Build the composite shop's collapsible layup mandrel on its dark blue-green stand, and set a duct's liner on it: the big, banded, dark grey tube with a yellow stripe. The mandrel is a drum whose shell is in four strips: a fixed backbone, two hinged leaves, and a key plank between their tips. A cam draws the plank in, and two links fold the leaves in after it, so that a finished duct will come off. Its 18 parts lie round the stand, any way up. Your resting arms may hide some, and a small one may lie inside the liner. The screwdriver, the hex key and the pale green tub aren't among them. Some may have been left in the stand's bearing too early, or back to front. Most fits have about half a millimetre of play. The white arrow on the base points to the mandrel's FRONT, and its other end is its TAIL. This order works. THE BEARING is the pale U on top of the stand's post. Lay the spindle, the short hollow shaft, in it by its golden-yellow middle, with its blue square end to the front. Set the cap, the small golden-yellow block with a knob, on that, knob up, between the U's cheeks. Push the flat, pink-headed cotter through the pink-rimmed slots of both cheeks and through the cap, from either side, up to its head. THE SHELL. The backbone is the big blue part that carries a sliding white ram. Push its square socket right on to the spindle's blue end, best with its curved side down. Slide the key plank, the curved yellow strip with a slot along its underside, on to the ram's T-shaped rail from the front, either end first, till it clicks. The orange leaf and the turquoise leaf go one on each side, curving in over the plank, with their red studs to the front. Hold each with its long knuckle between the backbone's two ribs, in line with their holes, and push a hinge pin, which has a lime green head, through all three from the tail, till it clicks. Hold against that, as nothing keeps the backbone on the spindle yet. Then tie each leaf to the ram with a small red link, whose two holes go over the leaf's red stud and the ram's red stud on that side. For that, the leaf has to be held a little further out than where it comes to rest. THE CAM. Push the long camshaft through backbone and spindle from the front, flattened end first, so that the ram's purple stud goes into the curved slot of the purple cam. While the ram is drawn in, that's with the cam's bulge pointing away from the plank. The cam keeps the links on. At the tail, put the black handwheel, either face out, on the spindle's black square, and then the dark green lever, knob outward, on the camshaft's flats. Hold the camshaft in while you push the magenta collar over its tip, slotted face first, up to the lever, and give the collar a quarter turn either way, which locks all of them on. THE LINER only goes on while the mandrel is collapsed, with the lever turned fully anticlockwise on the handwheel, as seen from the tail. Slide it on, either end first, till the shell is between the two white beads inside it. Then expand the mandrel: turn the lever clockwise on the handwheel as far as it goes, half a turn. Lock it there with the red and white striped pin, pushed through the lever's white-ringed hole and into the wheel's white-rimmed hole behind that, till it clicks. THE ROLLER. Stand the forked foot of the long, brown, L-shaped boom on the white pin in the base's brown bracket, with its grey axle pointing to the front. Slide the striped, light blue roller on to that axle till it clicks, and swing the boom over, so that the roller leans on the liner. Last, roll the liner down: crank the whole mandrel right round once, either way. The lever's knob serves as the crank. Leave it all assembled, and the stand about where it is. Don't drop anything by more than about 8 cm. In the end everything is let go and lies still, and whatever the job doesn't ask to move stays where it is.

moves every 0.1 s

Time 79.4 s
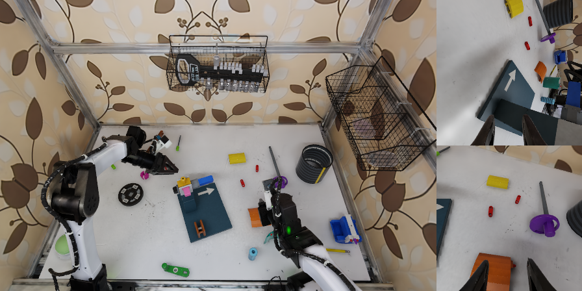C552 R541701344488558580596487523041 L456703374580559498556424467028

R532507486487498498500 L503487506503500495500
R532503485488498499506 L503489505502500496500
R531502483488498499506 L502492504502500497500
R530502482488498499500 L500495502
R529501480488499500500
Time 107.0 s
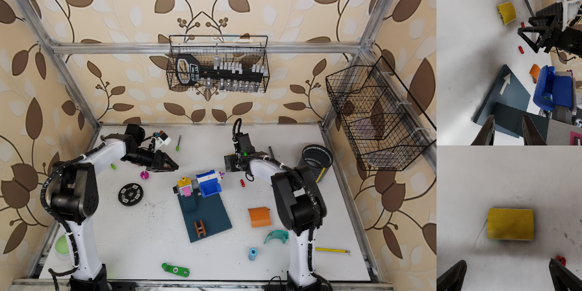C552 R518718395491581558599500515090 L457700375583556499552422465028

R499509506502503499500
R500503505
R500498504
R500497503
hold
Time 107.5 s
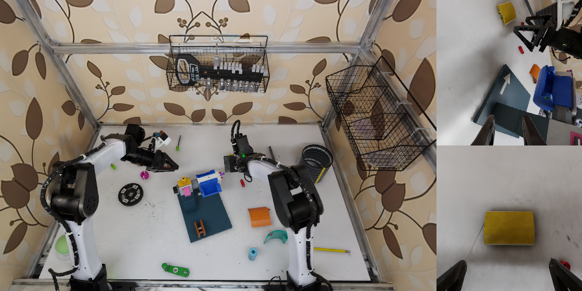C552 R518719397493579560599499513090 L457700375583556499552422465028

hold
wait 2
R500505505500499500491
R500510510500499501491
R500514514500499501494
R500513516
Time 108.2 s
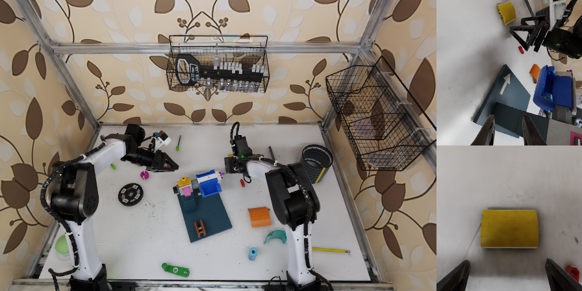C552 R518724397493581559599499513082 L457700375583556499552422465028

R499507517
R499503517503499501500
R500502515
R500502513
R501500510
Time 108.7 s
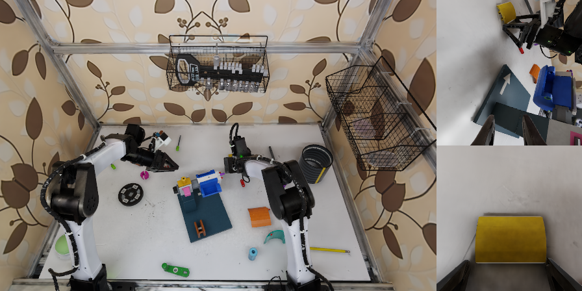C552 R517728401493580560599500513082 L457700375583556499552422465028

R501498509
R502498507
R502499507
R502499507500499500460
R502499507500499500460
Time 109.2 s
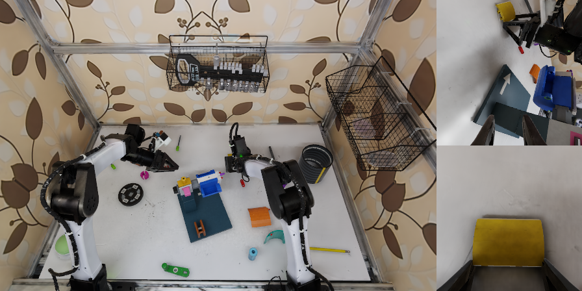C552 R517728402493579560599500513071 L457700375583556499552422465028

R502499505500499500460
R503499504500499500460
R503499502500499500460
R501492500499499500490
R500485498498499500490
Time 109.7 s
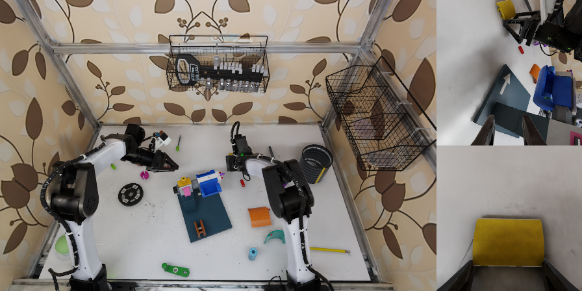C552 R518728403493580560599500513071 L457700375583556499552422465028

R499473499
R498461501501499501490
R498464501
R499468501503500501490
R499473501504500501490
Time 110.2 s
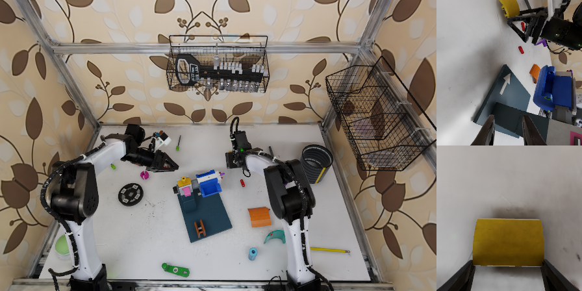C552 R517723403493582557599499513071 L457700375583556499552422465028

R499477501504500501490
R499478501504500501490
R499478501504500501490
R499480501504500501490
R499487501
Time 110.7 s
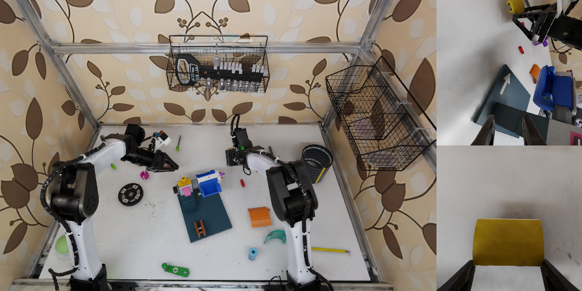C552 R517718403492580560599500513071 L457700375583556499552422465028

R500496500
R500504499
R501506499
R501506499
R501505499
R500505499
R501505499
R501505499
R501505499
R500505499
R500504499
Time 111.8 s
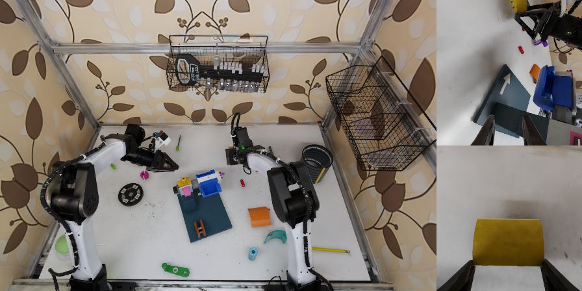C552 R517717403492579560599500513071 L457700375583556499552422465028

R500504500
R500503500
R500490480498496501490
R500477461497491501490
R502461446497489502490
R500439446501488504490
R497432449504489505490
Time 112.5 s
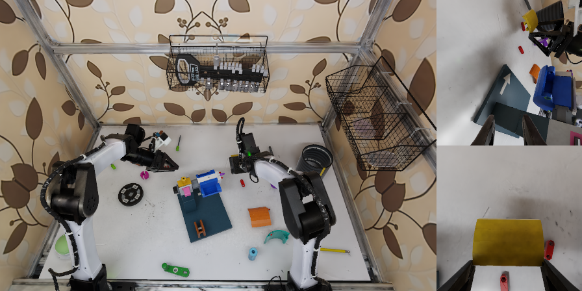C552 R521709388488581557598500520071 L457700375583556499552422465028

R497441445504490504490
R491455441502490503490
R487464438501490502490
R483473449501492502490
R483480462501494502490
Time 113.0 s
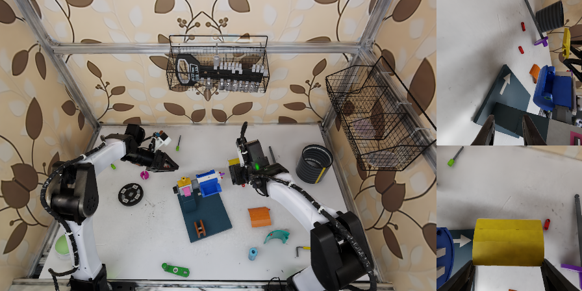C552 R517691368479576561595501532071 L457700375583556499552422465028

R486487473500496502490
R490492479
R495493484
R495492487500501502490
R494492489
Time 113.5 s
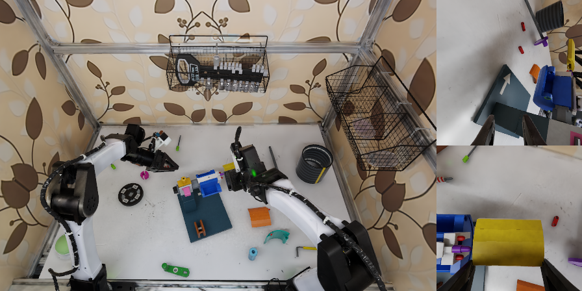C552 R513690362477577560594501535071 L457700375583556499552422465028

R493493489501500502490
R492492490
R492492490
R489492489500499503490
R490492490500499503490
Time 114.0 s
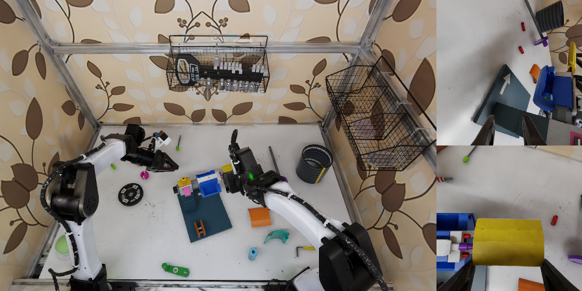C552 R512689361479576562594498534071 L457700375583556499552422465028

R492493491500498503490
R492494492499498504490
R492494492499497504490
R492494492499497504490
R492494492499497504490
R492494492499498504490
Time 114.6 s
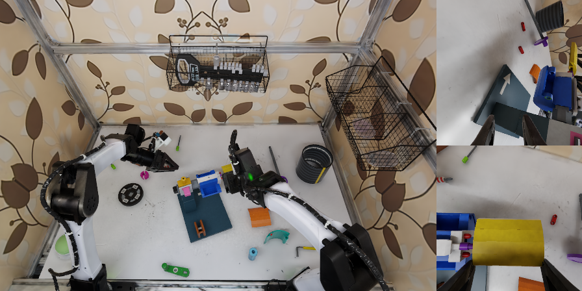C552 R512688361480575562594498533071 L457700375583556499552422465028

R492495493499497504490
R492498494499497503490
R492501495498497502490
R493502496498497501490
R493502496498496501490
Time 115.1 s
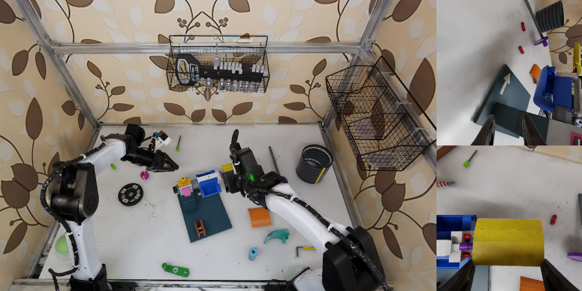C552 R512687360479575563595500532071 L457700375583556499552422465028

R493502496498496501490
R493502496498496501490
R493502496499497501490
R494502496499497501490
R494502497499497501490
R494502497499497501490
R494502497499497501490
R494502497499497501490
R494502497499497501490
R494501497499497501490
R494502497499497501490
R494502497499497501490
R493500496500497501490
R492499496502498501490
R490499494502497501490
R489499492502497502490
R489499492502496502490
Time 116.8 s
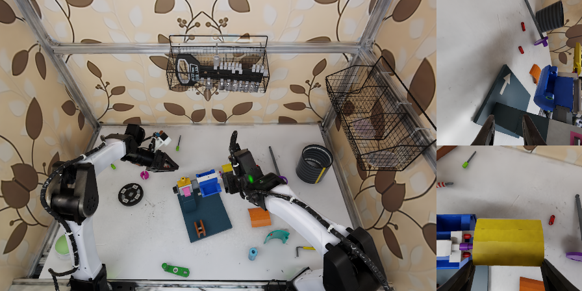C552 R512687360481573565595498531071 L457700375583556499552422465028

R489500492501496502490
R489501493500495502490
R489502493499495502490
R489502493499495503490
R489502493499495503490
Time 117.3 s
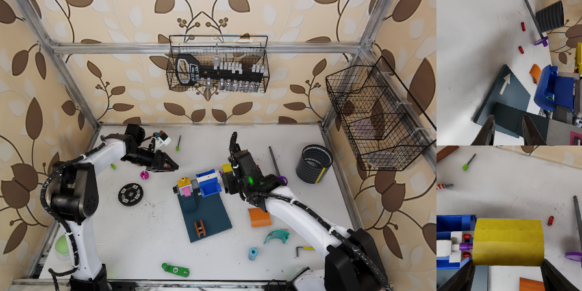C552 R512686360481573566595498530071 L457700375583556499552422465028

R489502493499495502490
R489502493498495502490
R489502493498495502490
R489502493498495502490
R489502493498495502490
R489502493498495502490
R489502493498495502490
R489502492501495503490
R489501491504495503490
R489501492503495503490
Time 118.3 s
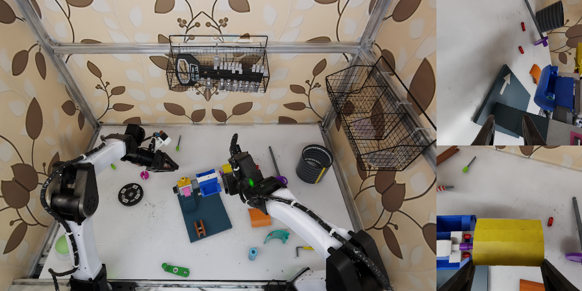C552 R512686360481570569596498529071 L457700375583556499552422465028

R489501492501495502490
R489503492499494501490
R489504493499494501490
R489504493499494501490
R489504493498494501490
R489504493498494501490
R489503493498494501490
R489503493498494501490
R489504493498494501490
R489504493498494501490
R489504493498494501490
R489504493498494501490
R488504492500494502490
R488504492501494502490
R488504492501494502490
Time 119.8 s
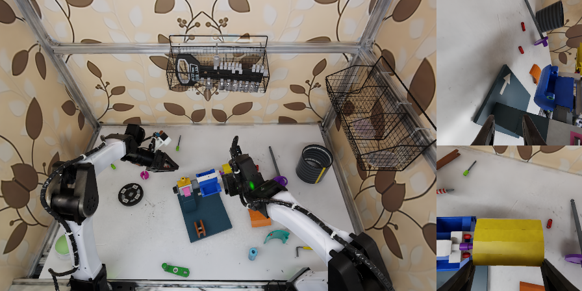C552 R512686359481568571596497529071 L457700375583556499552422465028

R488503492500494502490
R488503492499494502490
R488503492498494502490
R488503492498494502490
R488503492498494502490
R488503492498494502490
R488503492498494502490
R488503492498494502490
R489503492498494502490
R488503492498494502490
R488503492498494502490
R488503492498494502490
R488503492499494502490
R488503491499494502490
R487503491499494502490
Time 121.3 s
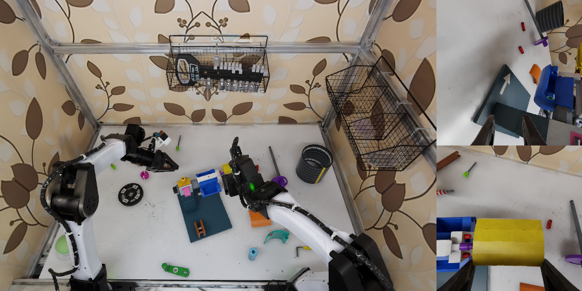C552 R512686359481567571596497529071 L457700375583556499552422465028

R487503491499494502490
R487504492498494502490
R486504492498494502490
R486504492498494502490
R486505491498494502490
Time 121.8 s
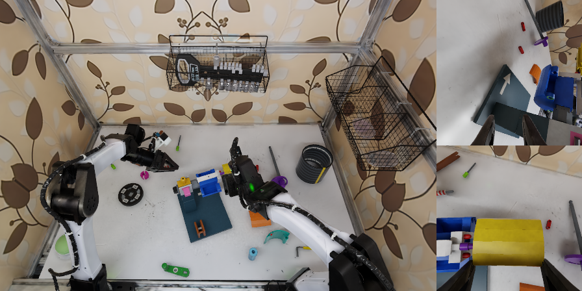C552 R512686359481567572596496528071 L457700375583556499552422465028

R485505491498494502490
R485505492498493502490
R485505492498493502490
R484506492497493503490
R484506492498493503490
R484506491497493503490
R483506491497493502490
R483505491497493502490
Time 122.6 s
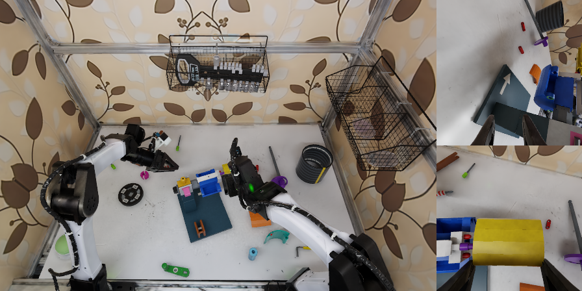C552 R512686359482567572596496527071 L457700375583556499552422465028

R483505491498493502490
R482506491497493503490
R482506491497492503490
R482506491497492503490
R481506491497492503490
R481506491497492503490
R480506491497492503490
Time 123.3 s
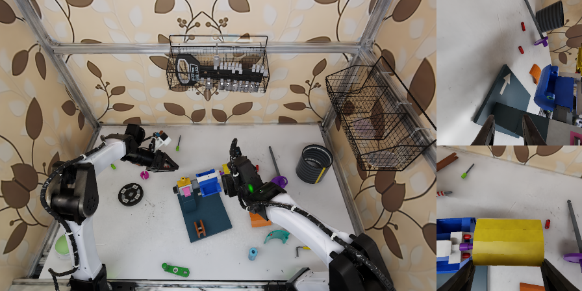C552 R512686359483567573596496527071 L457700375583556499552422465028

R479506491497492503490
R478506490497492503490
R476506490497492503490
R474506489497492503490
R472507489497492503490
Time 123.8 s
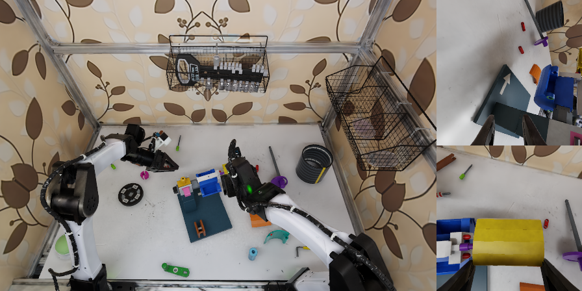C552 R512686359485566574597495524071 L457700375583556499552422465028

R469507488496491503490
R467507488496490504490
R464506487496488504490
R462504486496487505490
R461503486496486505490
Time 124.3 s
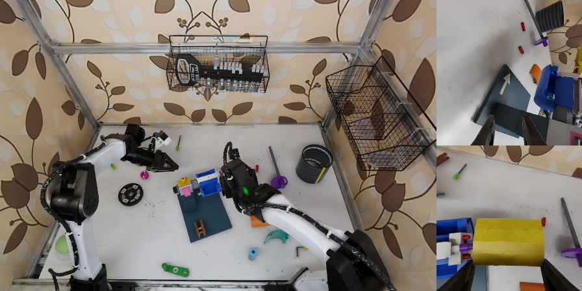C552 R512687359490566575598492520071 L457700375583556499552422465028

R461503486495485506490
R462502486495484506490
R462502486495484507490
R462502486495484507490
R461502486495484507490
R462502486495484507490
R462502486495484507490
R462502486495484507490
R461502486495484507490
R461502486495484507490
R462502486495484507490
R462502486495484506490
R462502486495484506490
R500500500500500500490
hold
R498500499
R497500499
R494501498
R491501496500500500490
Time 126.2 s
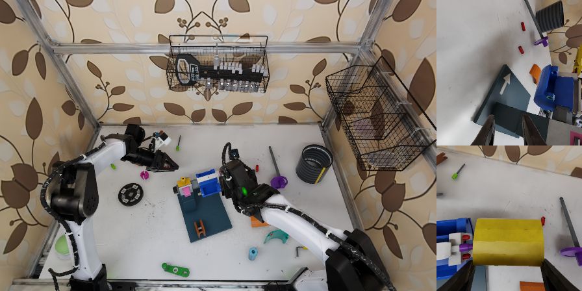C552 R512687359491565575598492518071 L457700375583556499552422465028

R491501496
R489501496
R486502496499497501490
R483502495498496501490
R483503496498495501490
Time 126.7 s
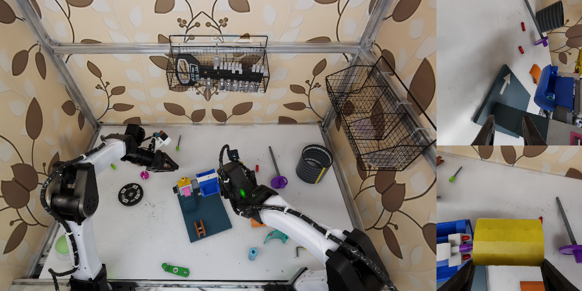C552 R512686358494564577598491515071 L457700375583556499552422465028

R483503496498495501490
R483503496497494501490
R483502496497494501490
R483502496497494501490
R483502496498494501490
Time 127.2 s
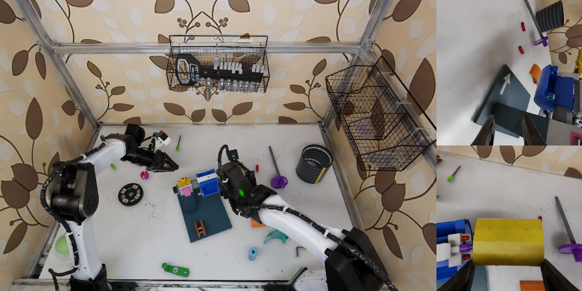C552 R512686358495564577599490514071 L457700375583556499552422465028

R483502496498494502490
R483503496498494502490
R483503496498494502490
R483503496498493502490
R483503496498493502490
R483503496498493502490
R483503496498493502490
R483503496498493502490
R482503496497489503490
R480503495496484504490
R481502495495481505490
R482502494494480507490
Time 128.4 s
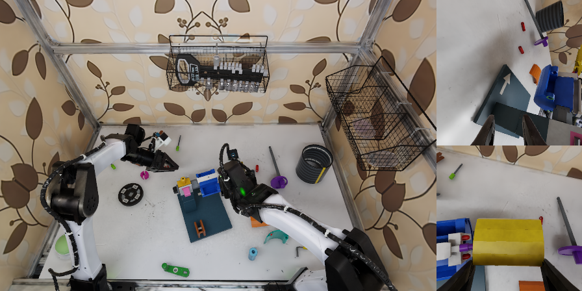C552 R512687359492566575598491518071 L457700375583556499552422465028

R484501494495481507490
R487501494496483507490
R488502494497485506490
R487503494497487505490
R487504493497489503490
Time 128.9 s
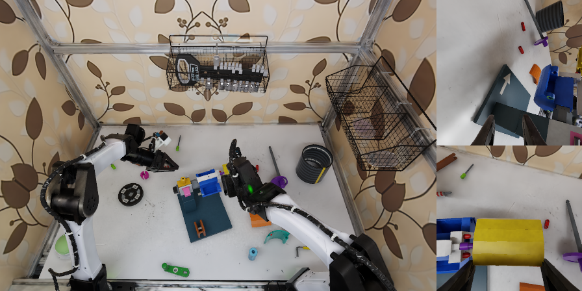C552 R512686359484566573596495526071 L457700375583556499552422465028

R487504493497490503490
R487504493497491503490
R487504493497491503490
R487504493497491503490
R487504493497491503490
R487504493497491503490
R487504493497491503490
R487504493497491503490
R487504493497491503490
R487504493497491503490
R487504493497491503490
R486505493497491503490
R486505493498490504490
R486505493498490504490
R486505493497490504490
R486504493497490503490
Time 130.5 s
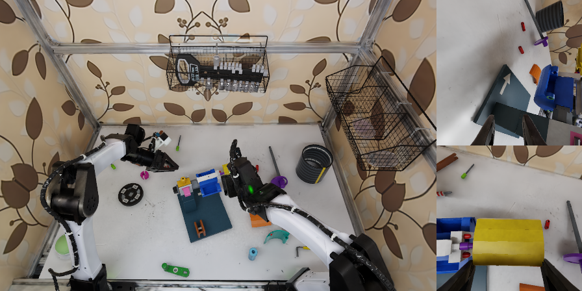C552 R512686359483566573596495527071 L457700375583556499552422465028

R486504492497490503490
R486504492497491503490
R486503492497491503490
R486503492497491503490
R486504492497491503490
R486504492497491503490
R486504492497491503490
R486503492497491503490
R486504492497491503490
R486504492497491503490
R486504493497491503490
R486504493497491503490
R486504492497491503490
R486504492497491503490
R486504492497491503490
R486504493497491503490
R486504493497491503490
R486504492497491503490
R486504492497491503490
R486504493497491503490
R486504493497491503490
R486504493497491503490
R486504492497491503490
R486504492497491503490
R486504493497491503490
R485503492497491504490
R484503492498491504490
R484503492498491504490
R484503492498491504490
R484504491497491504490
R483504491497491504490
R483504491497491503490
R483504491497490503490
R482504491498490504490
R482504491498491504490
R482504491497490504490
R482504491497490503490
R481504491497490503490
R481504491497490503490
R481504491497490503490
R480504490497490503490
R480504490497490503490
R479504490497490503490
R479505490497490503490
R479504490497491503490
R479505490497491503490
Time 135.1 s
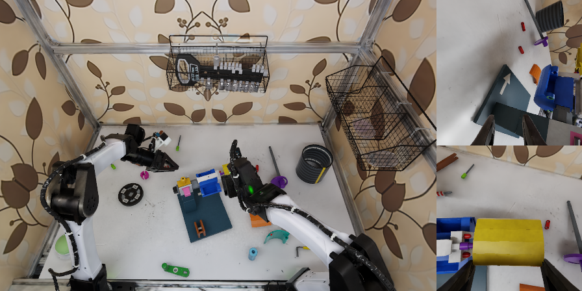C552 R512686359483566574596495527071 L457700375583556499552422465028

R478505490497490503490
R478504490497490504490
R478505490497490504490
R477505489497490504490
R476505489497490504490
R475505489497490504490
R473505488497490504490
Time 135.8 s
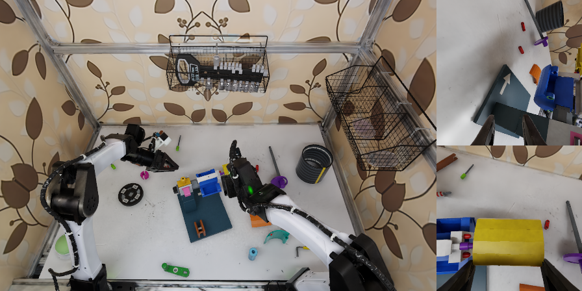C552 R512686359484565574596495526071 L457700375583556499552422465028

R474505489497490504490
R474505489497490504490
R474506489496489504490
R474506489496489504490
R474506489496489504490
R474506489496489504490
R474506489496489504490
R474506489496488504490
R474506489496488504490
R474506489496488504490
R474506489496488504490
R474506489496488504490
R474506489496488504490
R500500500500500500490
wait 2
R498500499
R495501498
R492500497
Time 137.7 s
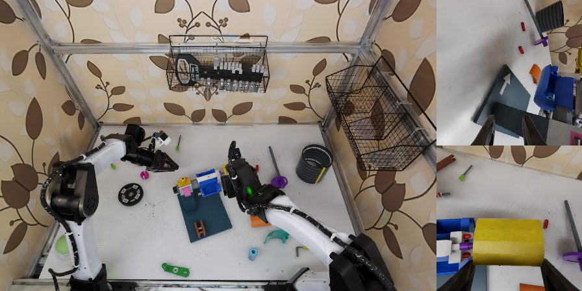C552 R512686359485565575597494524071 L457700375583556499552422465028

R490500496
R487501496
R485501495
R486502496499497501490
R486502496498496501490
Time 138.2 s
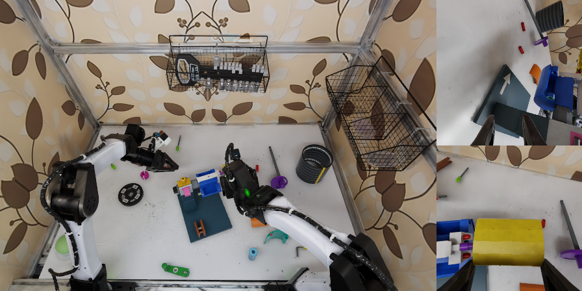C552 R512685358488564576598493521071 L457700375583556499552422465028

R486502497498495501490
R486502497498495501490
R486502497498495501490
R486503497498495501490
R486502497498495501490
R486502497498494501490
R486502497498494501490
R486502497498494501490
R486502497498494501490
R486503497498494501490
R486503497498494501490
R484503496496490502490
R482504495495486504490
R485505495495485504490
R487506496495484505490
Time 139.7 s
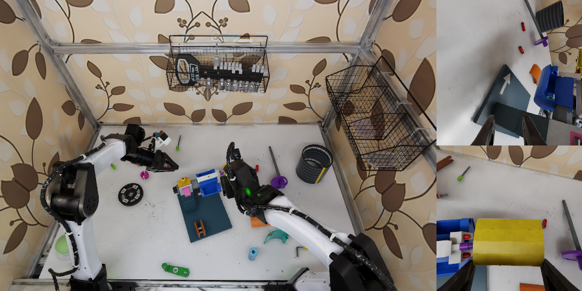C552 R512686359486565575597494523071 L457700375583556499552422465028

R488505495496486505490
R487504494497488504490
R487503493497490503490
R487503493497490503490
R487503493497491503490
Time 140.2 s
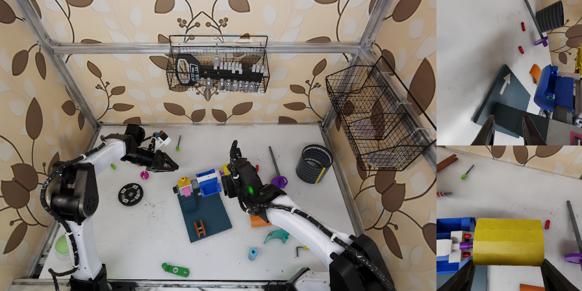C552 R512686359483565574596496526071 L457700375583556499552422465028

R487503493497491503490
R487503493497491503490
R487503493497491503490
R487503493497491503490
R487503493497491503490
R487503493497491503490
R487503493497491503490
R487503493497491503490
R487503493497491503490
R487503493497491503490
R486503493497491503490
R486503493498491503490
R487503493497491503490
R487503493497491503490
R486503493497491503490
R486503493497491503490
R487503493497491503490
R487503493497491503490
R486503493497491503490
R486503493498491503490
R486503493497491503490
R486503493497491503490
R487503493497491503490
R487503493497491503490
R486503493498491503490
R486503493498490503490
R486503493498490503490
R486503493498491503490
R486503493497491503490
R486503493497491503490
R486503493497491503490
R486503493497491504490
R486503493497491503490
R486503493497491503490
R486503493497491503490
R486503493497491503490
R486503493497491503490
R486503493497491503490
R486503493497491504490
R486503492497491503490
R485502492498491503490
R485502492498491503490
R484503492498491503490
R484503492498491503490
R484503492498491504490
R484503492497491503490
R483503492498491503490
R483503492498491503490
R483504492497491503490
R482504491497491503490
R482504491498491503490
R482504492498491503490
R481504491498491503490
R481504491498491503490
R481504491497491503490
R481504491498491503490
R480504491498491503490
R480504491498491504490
R479504491497491504490
R479504491497491504490
R479504490497491504490
R478504490498490504490
R478504490498490504490
R477504490497490504490
R477504490497490504490
R476504490497490504490
R475504489497490504490
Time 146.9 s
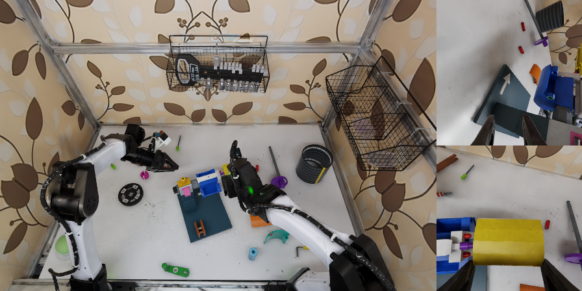C552 R512686359483565574596495526071 L457700375583556499552422465028

R473504489497490504490
R472504488497489505490
R472504489497489505490
R472504489497488505490
R472505489497488505490
R472505489497488505490
R472505489497488505490
R472505489497488505490
R472505489497488505490
R472504489497488505490
R472505489497488505490
R472505489497488505490
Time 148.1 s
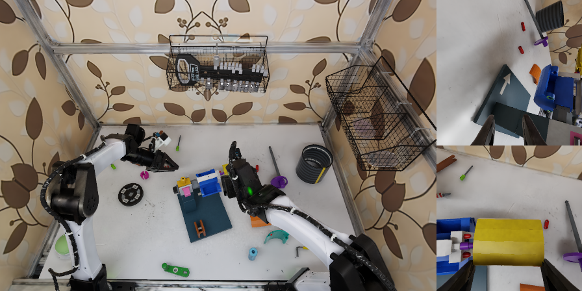C552 R512686359484565575597495525071 L457700375583556499552422465028

R472505489497488505490
R472505489497488505490
R472505489497488505490
R500500500500500500490
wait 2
R498500499
R495500498
R492500497
R490500496
R487500496
R486501496
R486501496499497501490
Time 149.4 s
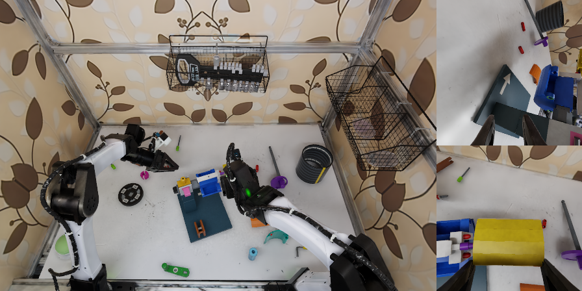C552 R512686358487564576597494521071 L457700375583556499552422465028

R486502496498496501490
R486502497498495501490
R486502497498495501490
R486502497498495501490
R486502497498495501490
R486502497498495501490
R486502497498495501490
R486502497498494501490
R486502497498494501490
R486502497498494501490
R486502497498494501490
R486502497498494501490
R484503496497490502490
R482504495496486504490
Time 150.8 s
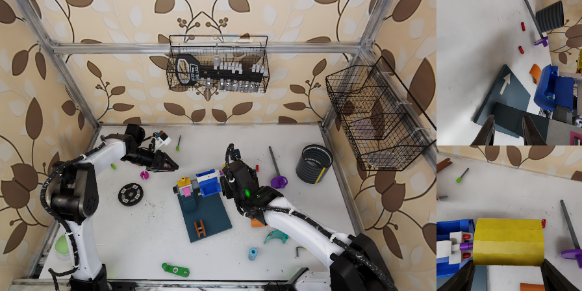C552 R512686358488563576598493521071 L457700375583556499552422465028

R485505496496485504490
R487506496495484505490
R487505495496486505490
R487504494497488504490
R487502494498490503490
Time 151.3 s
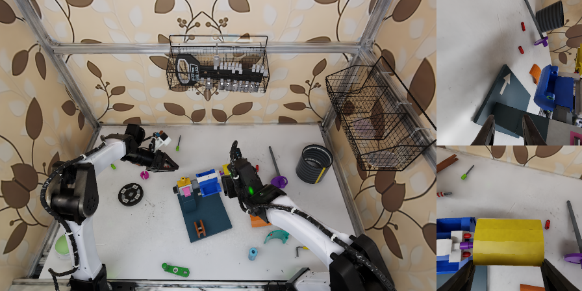C552 R512686359483565574596496526071 L457700375583556499552422465028

R487503494498491503490
R487503494498491503490
R487503494498491503490
R487503493498491503490
R487503494498491503490
R487503494498491503490
R487503494498491503490
R487503494498491503490
R487503494498491503490
R487503494498491503490
R486503493498491503490
R486502493498491504490
R486503493498491504490
R486503493498491503490
R486503493498491503490
R486503493497491503490
R486503493497491503490
R486503493498491503490
R486502493498491503490
R486502493498491503490
R486503493497491503490
R486502493498491503490
R486502493498491503490
R486503493497491503490
R486503493497491503490
R486503493497491503490
R486503493497491503490
R486503493497491503490
R486503493497491503490
R486503493497491503490
R486503493497491503490
R486503493497491503490
R486503493497491503490
R486503493497491503490
R486503493497491503490
R486503493497491503490
R486503493497491503490
R486503493497491503490
R486503493497491503490
R486503493497491503490
R486502493498491503490
R485502492498491503490
R485502492498491503490
R484502493498491503490
R484503492497491503490
R484503492498491503490
R484503492498491503490
R483503492498491503490
R483503492497491503490
R483503492498491503490
R483504492498491503490
R482504492498491503490
R482504492497491503490
R482504492498491503490
R482504491498491503490
R481504491498491503490
R481503492498491503490
R481503492497491503490
R480504492498491503490
R480504493498491503490
R480505493498491503490
R479505493498491503490
R479505492498491503490
R480505492498491503490
R480505492497491503490
R479505491497491504490
R479506491497491504490
R479506490497491504490
R479505490497490504490
R478505489497490504490
R478504489497490504490
R478503490497490504490
R477503490497490504490
R476503491497490504490
R476503491497490504490
R476503490497490504490
R476504490497490504490
R476504491497490504490
R475504491497489504490
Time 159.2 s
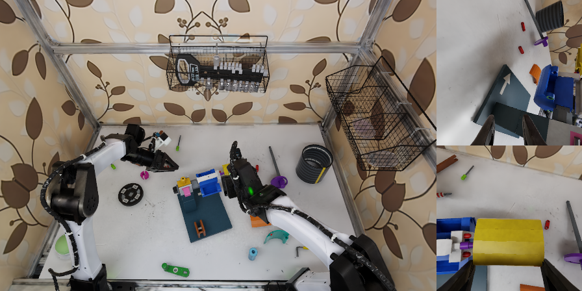C552 R512686359483565574597495526071 L457700375583556499552422465028

R474505491497489504490
R474505491497489504490
R474505490497489504490
R474506490497489504490
R473506489497489504490
R473505488497489505490
R473505488497488505490
R472504488497488505490
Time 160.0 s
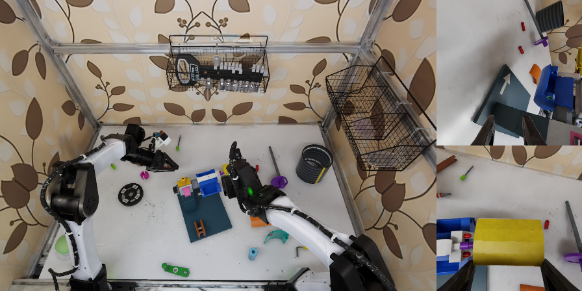C552 R512686359484564575597495525071 L457700375583556499552422465028

R472503488497488505490
R471503488497488505490
R470503489497487505490
R470503489496487505490
R469503490496487506490
R469504489496487506490
R469504488496487506490
R469504488496487506490
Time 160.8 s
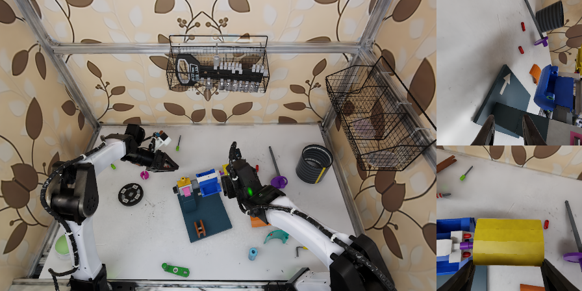C552 R512686359484564575597495525071 L457700375583556499552422465028

R469504488497487506490
R469504488497486505490
R469504488497486505490
R469504488497486505490
R469504488497486505490
R469504488496486505490
R469504489497486505490
R469504488497486505490
R469504488496486505490
R469504489496486505490
R469504488497486505490
R469504488497486505490
R500500500500500500490
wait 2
R498500499
R495500498
R492500497
R490500496
R487501496
R486501495
